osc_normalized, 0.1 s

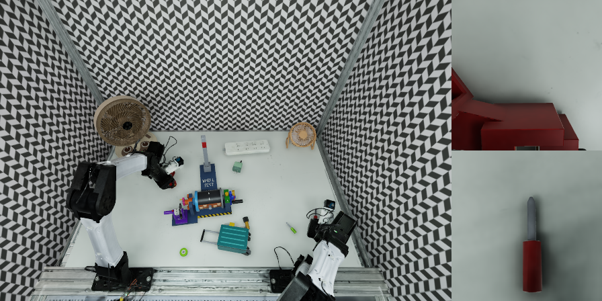R 188 -414 46, 60 -18 -78, -30 -96 -1, 29. L 387 215 29, 17 -20 -97, -76 -66 0, 41. Camera -114 -60 871, 64 1 -77, 1 -100 -1

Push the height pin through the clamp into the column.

[0.013, -0.007, -0.025, -0.002, 0.001, -0.012, 0.35, 0.000, 0.000, 0.000, 0.000, 0.000, 0.000, 0.38]
